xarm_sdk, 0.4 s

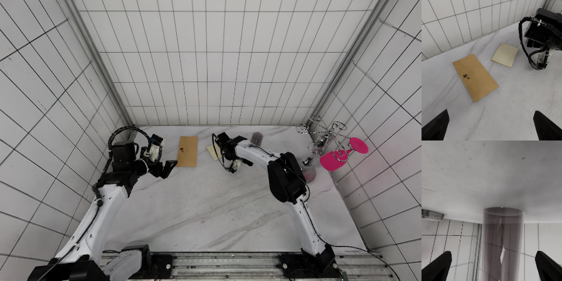R 481 -142 72, 49 -61 -62, 74 67 -8, 94. L 346 240 224, 69 -50 -52, -58 -82 2, 93. Camera -51 59 800, 65 0 -76, -1 -100 0
right.set_servo_cartesian([481.0, -142.1, 71.7, -172.8, 51.7, 137.9])
right.set_gripper_position(845)
left.set_servo_cartesian([346.2, 239.7, 223.5, 178.2, -58.6, -33.8])
left.set_gripper_position(842)

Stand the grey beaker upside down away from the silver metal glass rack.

right.set_servo_cartesian([419.1, -128.6, 144.9, -175.7, 54.1, 130.6])
right.set_gripper_position(850)
left.set_servo_cartesian([346.4, 239.9, 223.5, 178.3, -58.6, -33.8])
left.set_gripper_position(848)
